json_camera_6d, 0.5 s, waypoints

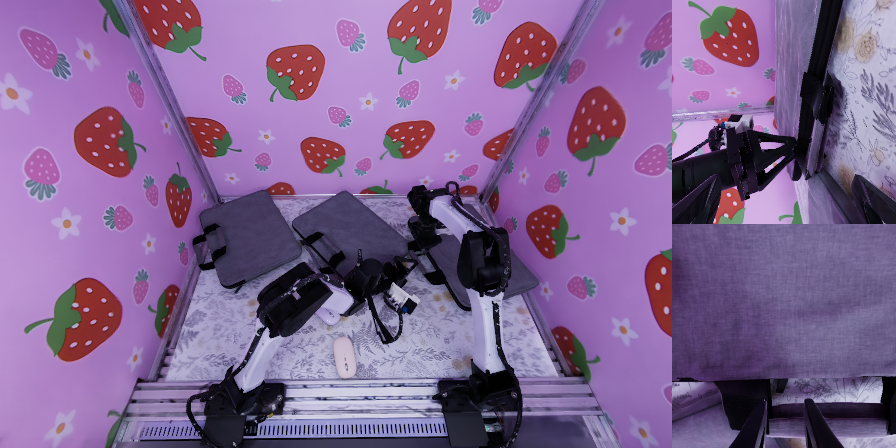R 308 79 992, 17 61 78, 29 72 -63, 27. L 227 152 888, 87 -19 45, -19 71 68, 92. Camera 879, -1 -64 -77
{"right": {"position": [0.308, 0.079, 0.992], "rotation": [0.943, -0.328, 0.051, 0.286, 0.724, -0.627], "gripper": 0.027}, "left": {"position": [0.227, 0.152, 0.888], "rotation": [0.449, 0.681, -0.578, -0.194, 0.706, 0.682], "gripper": 0.092}}

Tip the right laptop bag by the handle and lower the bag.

{"right": {"position": [0.308, 0.075, 0.989], "rotation": [0.942, -0.332, 0.051, 0.289, 0.724, -0.627], "gripper": 0.030}, "left": {"position": [0.228, 0.152, 0.889], "rotation": [0.450, 0.684, -0.575, -0.190, 0.702, 0.686], "gripper": 0.093}}
